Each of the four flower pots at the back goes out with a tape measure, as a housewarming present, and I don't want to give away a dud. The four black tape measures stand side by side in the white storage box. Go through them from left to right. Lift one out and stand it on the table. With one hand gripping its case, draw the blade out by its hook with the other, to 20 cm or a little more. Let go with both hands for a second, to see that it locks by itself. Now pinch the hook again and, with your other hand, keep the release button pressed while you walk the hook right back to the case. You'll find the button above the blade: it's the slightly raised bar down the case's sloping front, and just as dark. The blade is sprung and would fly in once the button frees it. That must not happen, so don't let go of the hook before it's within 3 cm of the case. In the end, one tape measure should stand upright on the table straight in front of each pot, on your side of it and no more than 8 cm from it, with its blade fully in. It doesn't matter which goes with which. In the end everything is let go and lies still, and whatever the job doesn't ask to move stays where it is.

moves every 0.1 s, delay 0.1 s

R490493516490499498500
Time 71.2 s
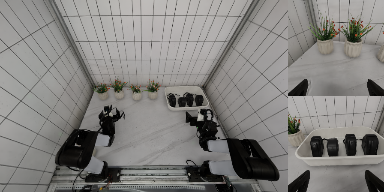C550 R591670357491518598599508507094 L435670362474518595596502526093

R479487533480499497500
R472480545473498496500
R474487543467500494500
R479515533459502493500
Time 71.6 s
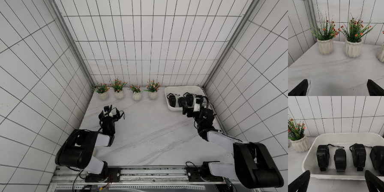C550 R582655373487529595599507511094 L435670362474518595596502526093

R480534528455502492500
R479543525455501492489
R479539524457501493489
R480534523461501494487
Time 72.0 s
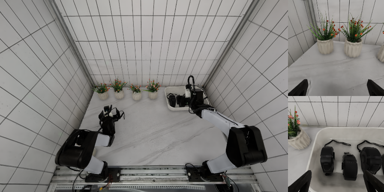C550 R573661388489563577599503511083 L435670362474518595596502526093

R480531521463501494492
R481531518464501494489
R480531517464501493492
R489525502472501495500
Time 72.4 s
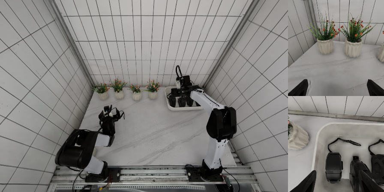C550 R564665404491582556599502512069 L435670362474518595596502526093

R498522484479502496500
R506517471483502497500
R505507482490502498500
R503502491495502499500
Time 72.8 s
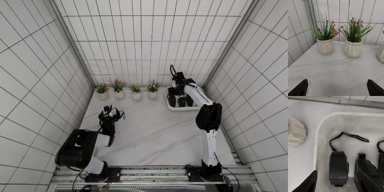C550 R563671401494591542599501512068 L435670362474518595596502526093

R502500496498502499500
R501501498
hold
hold
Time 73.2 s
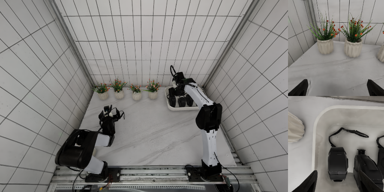C550 R564671400495591540599500510068 L435670362474518595596502526093

hold
hold
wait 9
R501506500498498500500
R502513499496497500500
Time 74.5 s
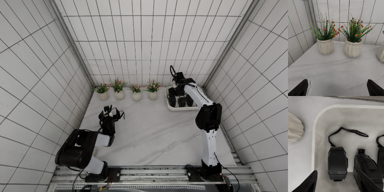C550 R563671400496591540599500510068 L435670362474518595596502526093

R501525501494497500500
R501534501493497500500
R500535503494497500500
R500531505496497500500
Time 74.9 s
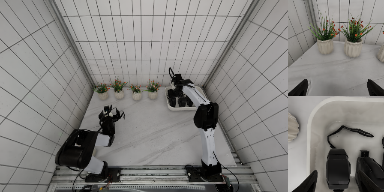C550 R563680401497594535599499511068 L435670362474518595596502526093

R499519506
R498509506
R499501504
R499498503
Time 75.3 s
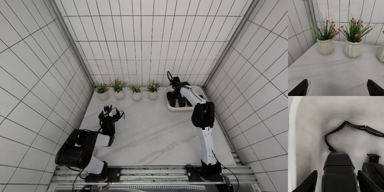C550 R563686402497594533599499512068 L435670362474518595596502526093

R500498502
hold
hold
hold
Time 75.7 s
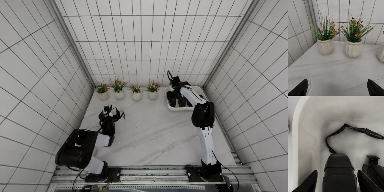C550 R563685403497594534599499512068 L435670362474518595596502526093

R500500499500499501462
R501500499500499501462
R501501499500500501481
R499501499500500501486
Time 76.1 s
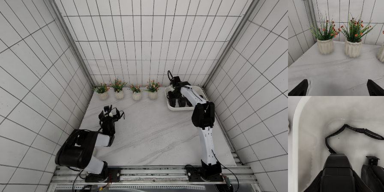C550 R563685403496594534599500513045 L435670362474518595596502526093

R499501499500500500486
R499501499500500500486
R499492500
R499484502
R499468503503500501490
R499453504506500501490
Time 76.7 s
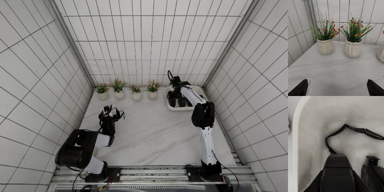C550 R563685403496594533599500513045 L435670362474518595596502526093

R500436505511500501490
R500422508517500502490
R500411508520500502490
R501398508523500503490
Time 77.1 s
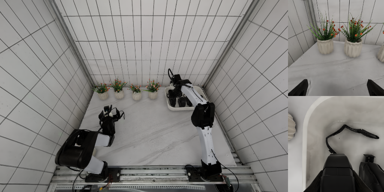C550 R563679403495593535599501513045 L435670362474518595596502526093

R501408508521501502490
R501423507518501502490
R501441506515501501490
R501452504512501501490
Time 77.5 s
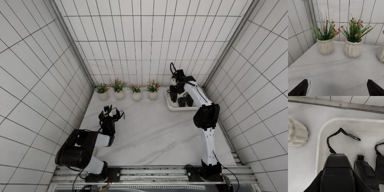C550 R562667404493590543599501514045 L435670362474518595596502526093

R501455504511501501490
R501455504511501501490
R501456504511501501490
R501461504510501501490
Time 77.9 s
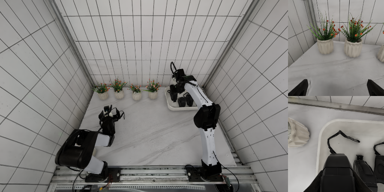C550 R562663404492589546599501514045 L435670362474518595596502526093

R501472504508501500490
R501489504504501500490
R501505503
R500512503
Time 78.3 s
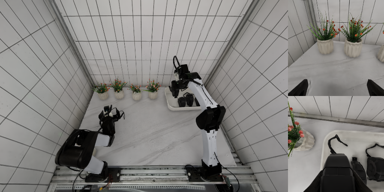C550 R563652405492584553599501513045 L435670362474518595596502526093

R500513503
R499512503
R500512503
R499513502
